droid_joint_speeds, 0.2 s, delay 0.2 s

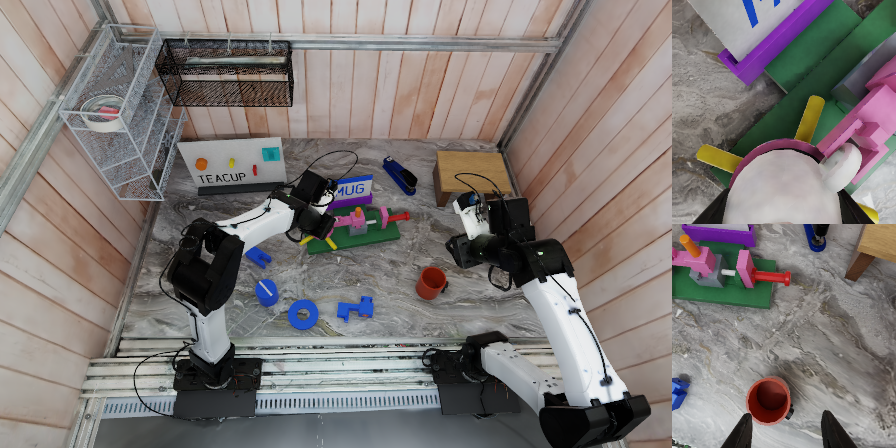R joints 9 51 59 -60 -5 -7, 227 -253 224, 57 19 -80, 31 -95 -1, 44. L joints -32 106 73 -28 1 2, 377 63 80, 40 -27 -87, -57 -82 -1, 61. Camera -180 50 950, 54 -3 -84, -3 -100 2

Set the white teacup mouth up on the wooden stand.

[-0.02, 0.20, 0.19, -0.10, -0.35, 0.38, 0.47, 0.00, -0.05, 0.10, -0.23, 0.00, 0.00, 0.41]
